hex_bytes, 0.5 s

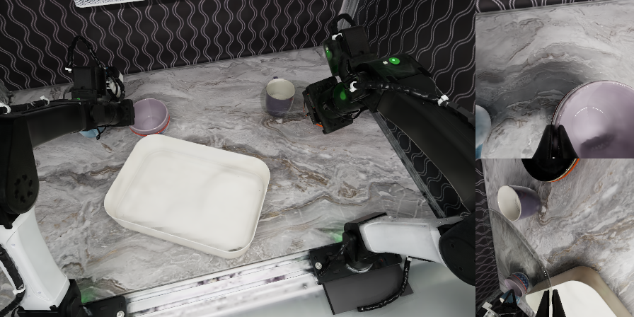R 163 515 458, -24 85 47, 38 52 -76, 4. L -307 642 572, 9 75 66, 100 -10 -2, 8. Camera 723, 0 84 55, 100 0 0

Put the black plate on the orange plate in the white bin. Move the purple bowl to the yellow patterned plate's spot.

45E88B80B7E77336D6FFF800800800800800800FFF
